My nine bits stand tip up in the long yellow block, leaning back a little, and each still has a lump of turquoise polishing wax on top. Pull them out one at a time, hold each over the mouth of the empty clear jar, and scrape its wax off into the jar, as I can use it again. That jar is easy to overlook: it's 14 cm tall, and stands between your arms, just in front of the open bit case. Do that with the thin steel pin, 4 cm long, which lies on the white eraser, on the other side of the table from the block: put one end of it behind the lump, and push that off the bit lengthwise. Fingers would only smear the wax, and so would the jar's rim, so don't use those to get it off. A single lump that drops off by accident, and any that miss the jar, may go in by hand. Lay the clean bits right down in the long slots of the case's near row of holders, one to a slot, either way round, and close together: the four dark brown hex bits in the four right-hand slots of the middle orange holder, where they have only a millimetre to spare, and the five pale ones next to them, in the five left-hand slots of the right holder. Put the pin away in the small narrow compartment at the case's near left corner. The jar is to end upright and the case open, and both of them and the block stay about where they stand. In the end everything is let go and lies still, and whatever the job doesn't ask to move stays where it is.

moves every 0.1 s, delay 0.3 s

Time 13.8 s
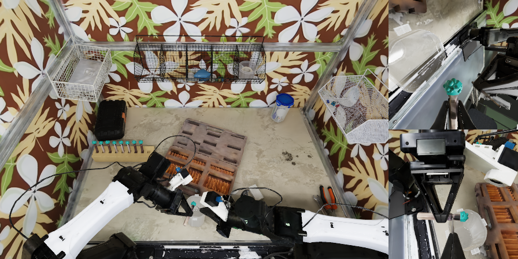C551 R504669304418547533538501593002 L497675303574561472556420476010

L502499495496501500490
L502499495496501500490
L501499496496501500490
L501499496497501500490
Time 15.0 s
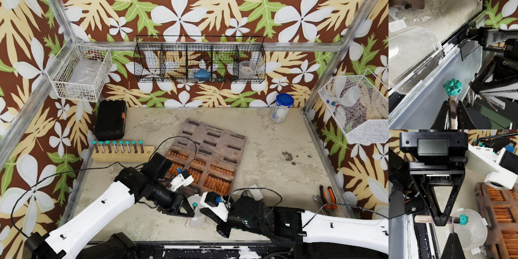C551 R504669304418548533538501593002 L498674302575559470556419480010

R498510501499500496499
R496515502499500494499
R494518503498500493499
R495514503499500495499
R495508503499500497499
R496501502
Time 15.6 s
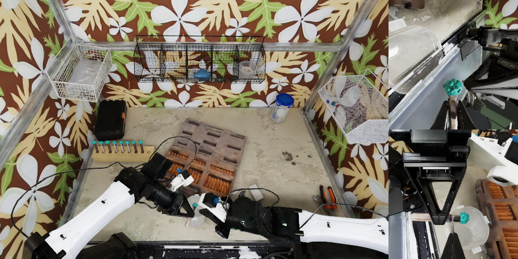C551 R504673304420551532538500593002 L498674302575559470556419480010

R497498502
R497496502
R497496502
R497496502
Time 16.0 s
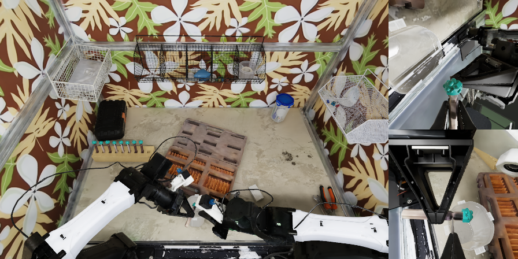C551 R503677304423555532538500593002 L498674302575559470556419480010

R497496502
R497496502
R497495502
R497494501
R498494501
R498496501
R499498501
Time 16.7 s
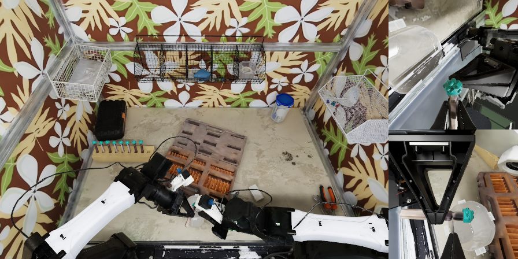C551 R503677304423556531538500593002 L498674302575559470556419480010

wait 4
R499500499
R499501500
R501501504500501500499
R503501508500503500499
R505501513500504500499
R505500514501505500499
R506500515501505500499
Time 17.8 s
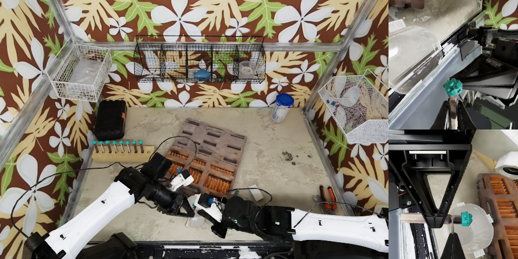C551 R503676306423555532538500592002 L498674302575559470556419480011

R507501518501506499499
R508501519501507499499
R508500519502508499499 L499500497
R505500511502505499499 L499500498
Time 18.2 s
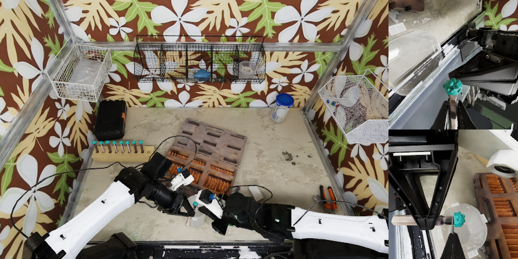C551 R503676308423555533540501592002 L498674302575559471556420479011

R503500506501503499499
R502500504
R502501504
R502502503
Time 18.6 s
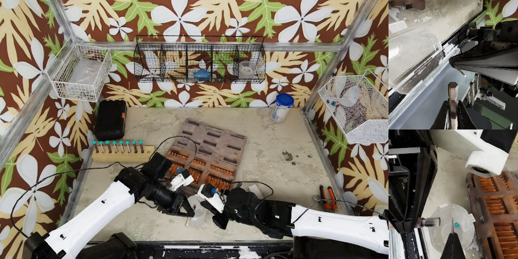C551 R505676312425555537545501589002 L498674302575560470556420480011

R503502503
R503502502
R502501502
R502501501
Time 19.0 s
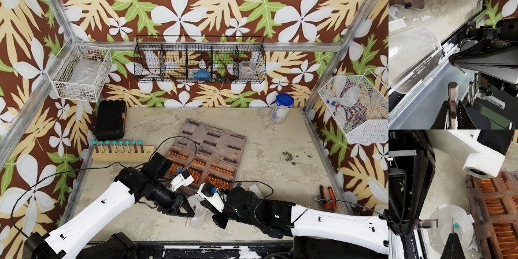C551 R505676313425555538545501589002 L498674302575559470556419480011

R501501500
hold
R501502499
hold
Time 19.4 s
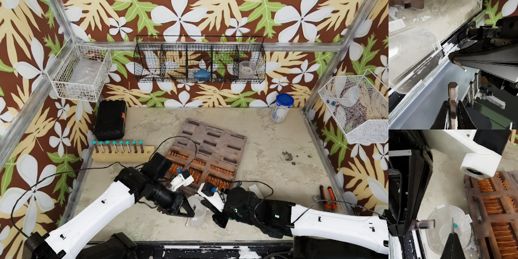C551 R505676314426555539547500588002 L498674302575559470556419480011

hold
R502495499501500502499 L498500509
R503488498502500504499 L496500517501502500490
R503481495502499506499 L495498542501501503490
R503476492503498508499 L494497561502500505490
R501478487502496507499 L496499568509498518490
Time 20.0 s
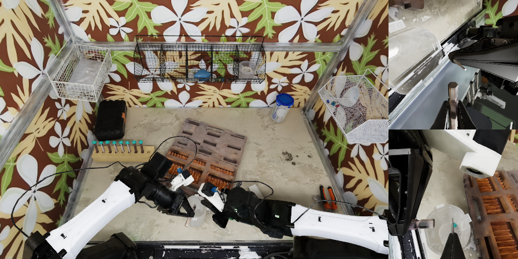C551 R506676314426555539547500588002 L498674303574559469556420480011

R499480482502494507499 L496505563516498530490
R497483478502493506499 L498505548520498539490
R497483477502492506499 L498507540521496542490
R498485480501493506499 L496510535520494545490
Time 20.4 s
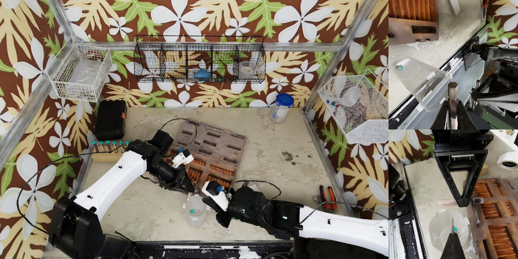C551 R506670312422549540546501589002 L499673324570566474563425478011

R498488484501495505499 L493512535520492546490
R498492489501496503499 L492512537521491546490
R498496492501497502499 L491512538523490546490
R499497496 L493517540524490544490
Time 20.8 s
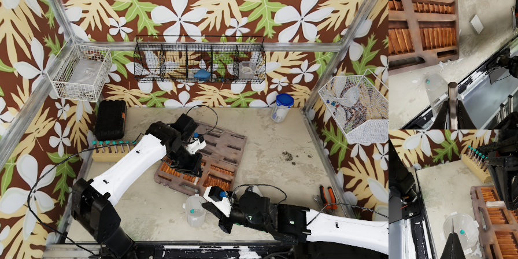C551 R506665307418544536541501591002 L505671336544589491581456462011

R499497496 L496522542525490542490
R499496496 L499541539523492537490
R499497496 L502555535520493532490
R499496496 L498560526516494523490
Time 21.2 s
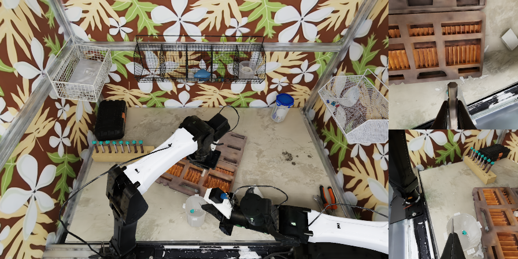C551 R505664306417543535539502592002 L511675346509599511591496458011

R500497498 L497557521513495515490
R500498499 L492546516510496509490
L493538513508497506490
L493528511507497506490
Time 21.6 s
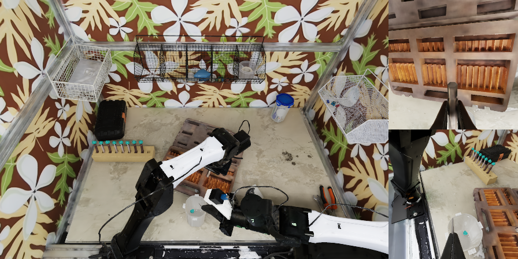C551 R505664305416543534538502592002 L516692352483596523589525461011

R500502499 L492523509506497506490
R500503499 L490515508506497507490
R500503499 L488511507505497507490
R500503499 L488508506505497507490
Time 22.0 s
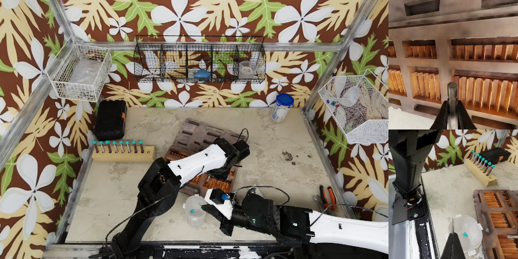C551 R505663305416541534538501592002 L516703353481595526589528463011

L487507505504497507490
L487507505504498508490
L486507504504498508490
L488507504503498507490
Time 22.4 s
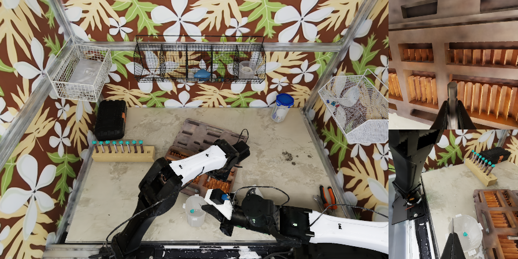C551 R505663305416541534538501592002 L517704354482595527589527464011

L490504503502499506490
L495501503502499503490
L497498501
L498498500
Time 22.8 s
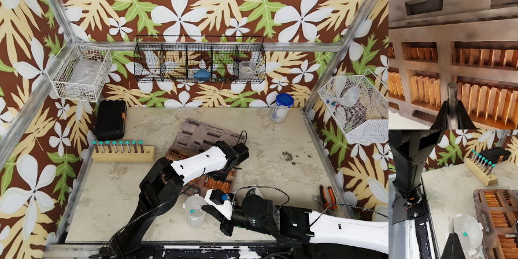C551 R505663305416542534538501593002 L515706355477593528588532465011

L499498499
L499499498
L500499498
hold
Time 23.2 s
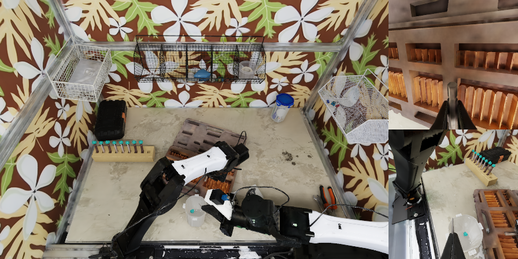C551 R505663305416542534538501593002 L514706356475592530588535467011

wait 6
L502502500
L504505501501500498490
L504509500
L505513500501500497490
L505513500502500497490
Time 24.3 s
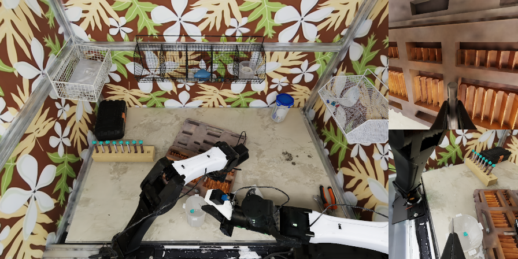C551 R505663305416542534538501593002 L513707355474592530587535467011

L505513500502500497490
L505510499
L505507499501500498490
L505506499
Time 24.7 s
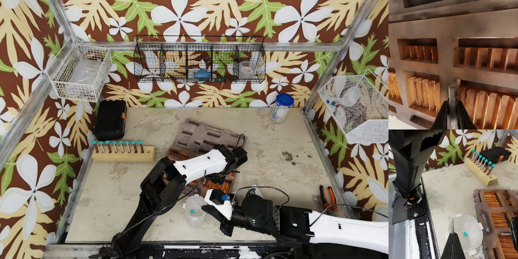C551 R505663305416542534538501593002 L512711354474592529587536467011

L505506499
L505506498
L504506496
L503506494
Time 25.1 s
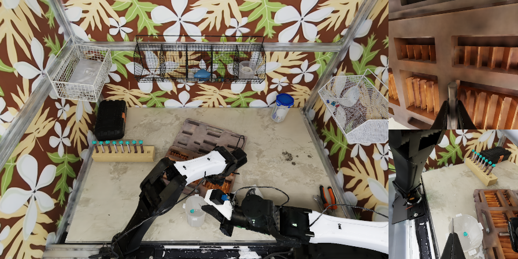C551 R505663305416542534538501593002 L512712354474592530587536467011

L502506492
L502507493
L502507493
L502507493497500499490
L502507493497500499490
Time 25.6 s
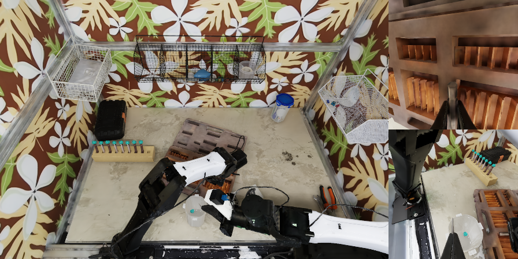C551 R505663305416542534538501593002 L512711354474591532587536468011

L502507493497500499490
L502507493497500499490
L501507494497500499490
L501506495497500499490
L501506495497500500490
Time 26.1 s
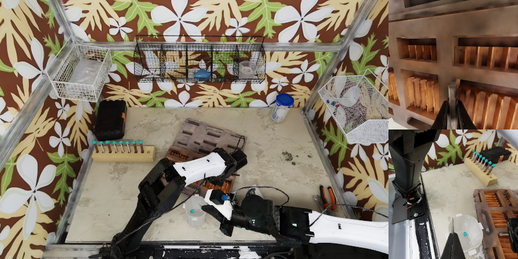C551 R505663305416542534538501593002 L512711354475591533588536468011

L501506495497500500490
L501506495497500500490
L501506495497500500490
L500505497
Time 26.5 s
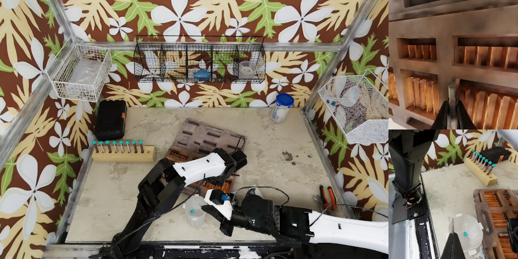C551 R505663305416542534538501593002 L512711354475591533588536468011

hold
L498500501
L498500501
L498501501
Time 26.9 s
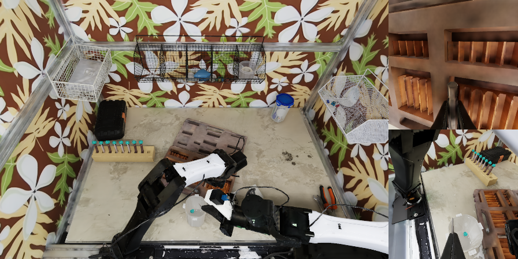C551 R505663305416542534538501593002 L513713352477592530589533468011

hold
hold
hold
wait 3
L498500501500500501514
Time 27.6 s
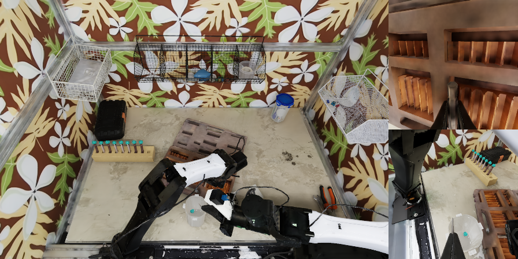C551 R505663305416542534538501593002 L513713352476592530588534467011

L499500501500500501506
hold
hold
hold
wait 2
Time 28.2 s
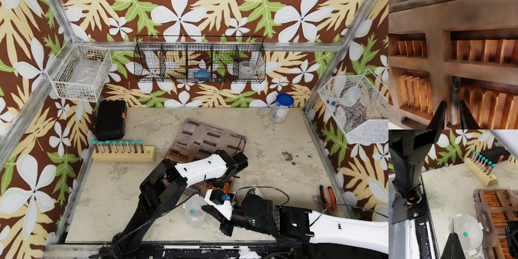C551 R505663305416542534538501593002 L513713352475592531587535466017

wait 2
L498491499499500500500
L497483498498499501500
L495464501501500499500
L498446508506500496500
L484443523519500488500
L471440536532499481500
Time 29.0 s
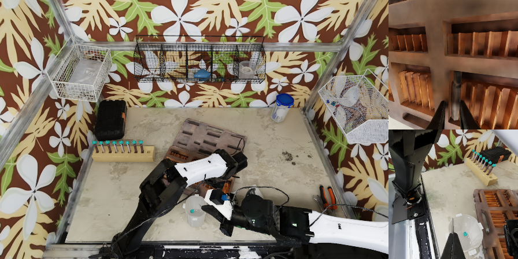C551 R505663305416542534538501593002 L512712350473592527587536465016

L450449543541499477500
L446458551546498475500
L445466554549499476504
L447466556551499477500
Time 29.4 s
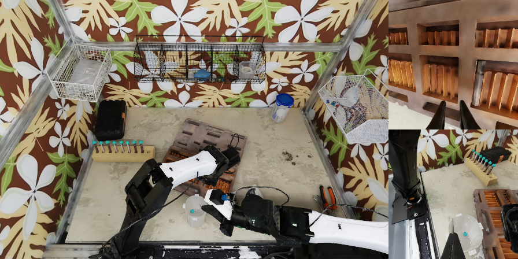C551 R505663305416542534538501593002 L502704352478591534589533469016

L448461556553499476505
L449454556555500476500
L451451553554500476500
L450450548553501478500
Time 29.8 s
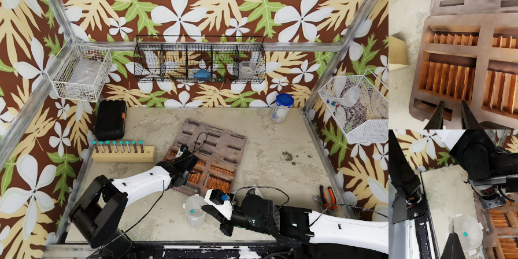C551 R505663305416542534538501593002 L476706359490580559595525482020

L452451542549501481500
L455452538546501484500
L466454531540502488500
L478453526536503492500
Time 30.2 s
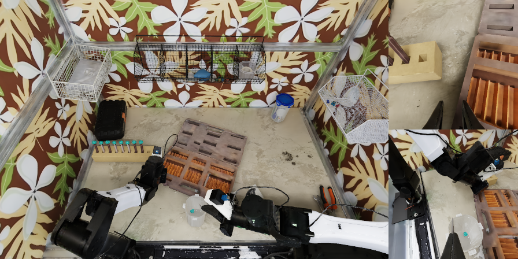C551 R505663305416542534538501593002 L455708368496561579599512495022

L490450523532504495500
L491455519527503497500
L494459513522501498500
L498462510518501499500
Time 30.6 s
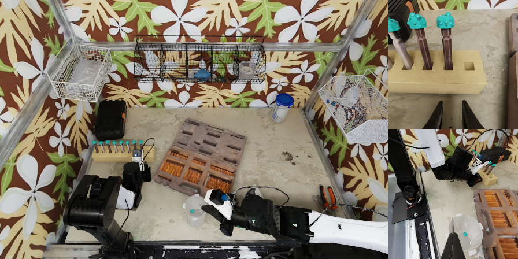C551 R505663305416542534538501593002 L441710373498545589600501502022

L502463508516501500500
L501466507515500501500
L500468506514500501500
L500468506514500501500
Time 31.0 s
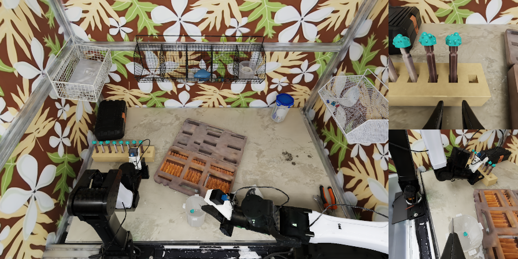C551 R505663305416542534538501593002 L439708376501537593600498500022

L500472505512500501500
L500475504510500500500
L500479504508500500500
L500486502506500500500
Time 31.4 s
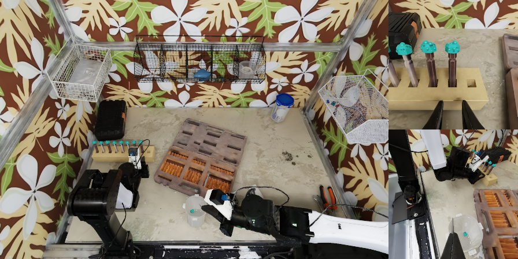C551 R505663305416542534538501593002 L439706376501533594600498500022

L500495501
hold
L500503500
L500505499
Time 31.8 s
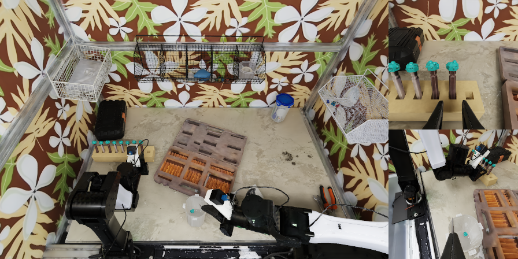C551 R505663305416542534538501593002 L439699378501525597600499499022

L500505499
L500505499
L500505500
L500505500
L500503500
hold
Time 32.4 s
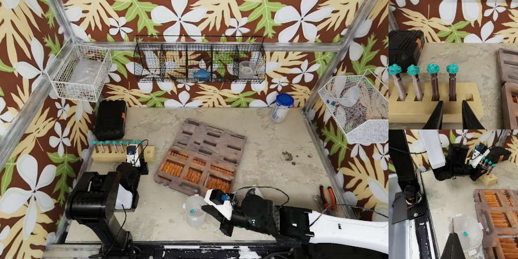C551 R505663305416542534538501593002 L439699378501524597600499499022

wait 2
L500502506
L500503512500501500500
L500504519
L500501524
L499499525
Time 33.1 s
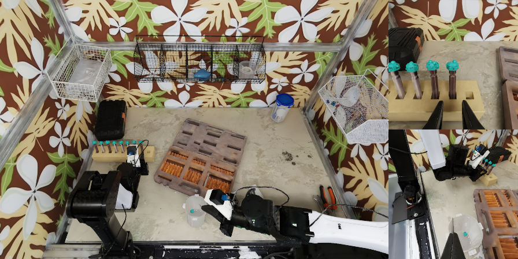C551 R505663305416542534538501593002 L439700378501526597600499499022

L499499523
L499498519
L499496516
L499494511
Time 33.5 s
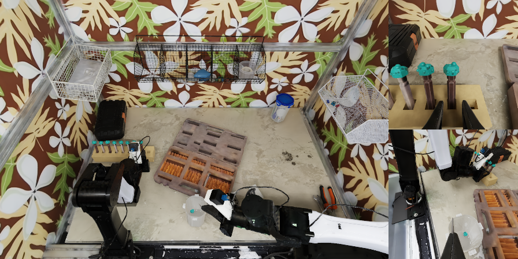C551 R505663305416542534538501593002 L440703383502527596600499499022

L499494508
L499494506
L499494506
L499494506
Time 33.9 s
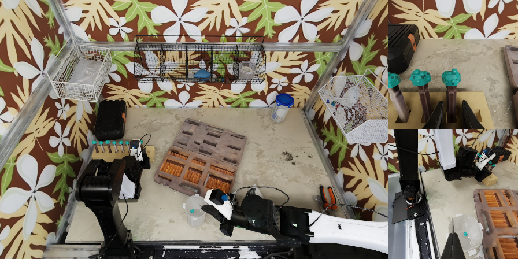C551 R505663305416542534538501593002 L440704387502527596600499499022

L499494506
L499495505
L499496503
L499497501
L499498501
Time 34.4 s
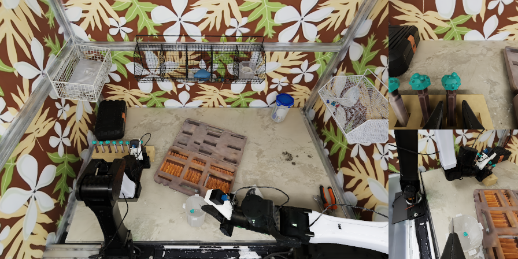C551 R505663305416542534538501593002 L440704388502526596600499498022

hold
hold
hold
hold
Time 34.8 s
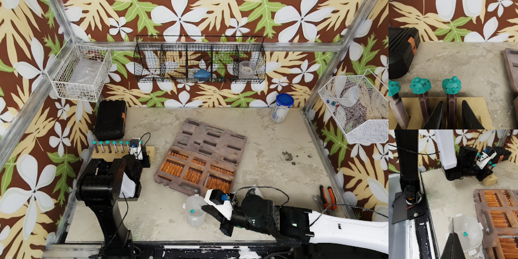C551 R505663305416542534538501593002 L439703388502525597600499499022

hold
R498507501499500498499 L500500500499500500478
R496514501498500496499 L500500500499500500478
R494521502498500493499 L500497500498501500490
R494524502498500492499 L500493500497501500490
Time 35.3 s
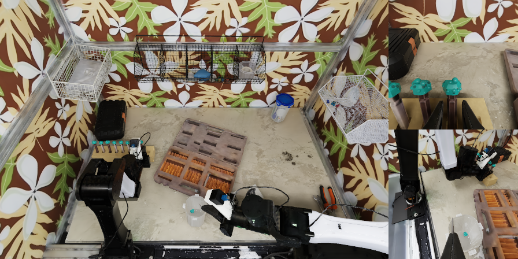C551 R505664305416542534538501593002 L439703388502525597600499499016

R496519502498500494499 L500485502496500500490
R497513502499500496499 L500476504497500500490
R499506501 L501465506496500500490
R500503501 L501460507495500500490
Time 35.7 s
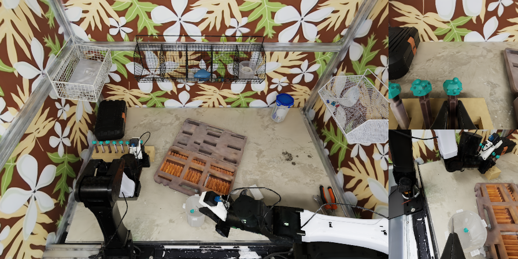C551 R503670305419549533538500593002 L439702388502527596600499498011

L509461493487505497490
L518466478479509493490
L530482452470516489490
L538497434463520486490
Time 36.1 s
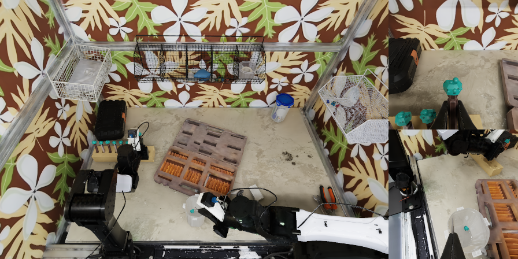C551 R503672305420551533538500593002 L440689392503527596600499497011

L542513421457522484490
L544519416455522483490
L544517415455522483490
L544511413457523483490
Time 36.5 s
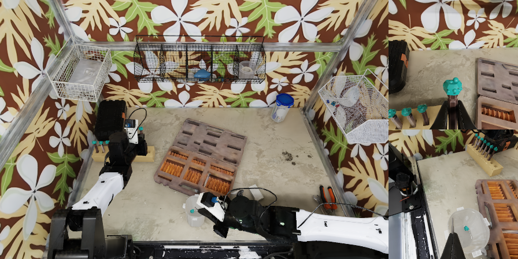C551 R503672305420551533538500593002 L447675382519542589598490483011

L544505413458523483490
L545500412460524483490
L545496411461524483490
L544494411461524483490
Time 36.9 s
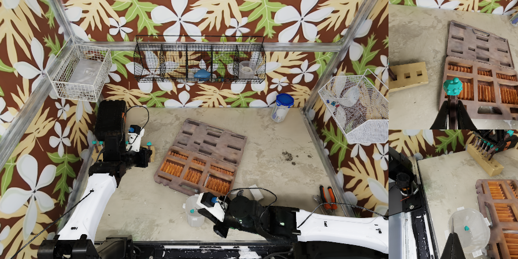C551 R503672305420551532537500593002 L458676361543567561590468472011

L543493414461524483490
L542492417461523483490
L542493419463521484490
L542492421465519485490
